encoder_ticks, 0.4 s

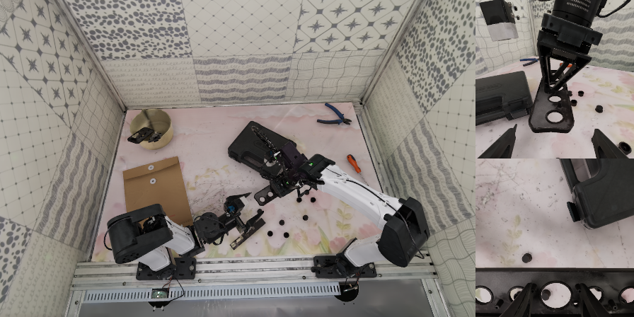R joints 41 83 66 -52 -3 7, 244 -87 136, 23 27 -94, 57 -82 -10, 46. L joints -64 87 8 75 -9 4, 177 4 134, 57 -82 -7, -82 -57 -5, 75. Camera -139 38 977, 51 2 -86, -1 -100 -2
2510,2990,2797,1460,2017,2125,46,1319,3038,2138,2902,1948,2095,75

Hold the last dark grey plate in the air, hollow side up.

2510,2990,2797,1460,2017,2125,42,1327,3063,2155,2915,1963,2095,75
